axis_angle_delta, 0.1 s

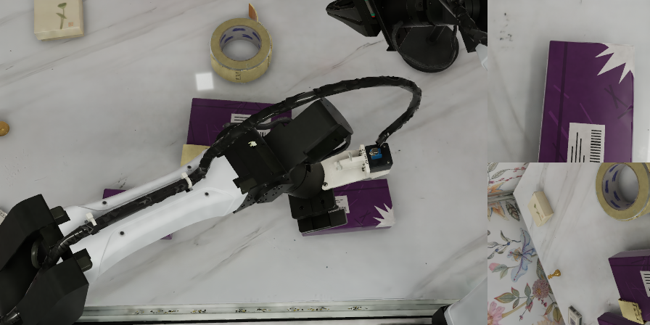R 425 -129 287, 42 66 -63, -38 -50 -78, 0. L 229 -136 122, 9 -55 -83, -99 -12 -3, 92. Camera -1 5 851, 35 -1 -94, -2 -100 0

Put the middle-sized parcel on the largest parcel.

right position: 0.1 0.0 -0.5; rotation: -0.12 0.97 -0.22 1.0
left position: -1.2 -0.6 -0.8; rotation: 0.44 0.41 -0.80 4.2; gripper: 9.3
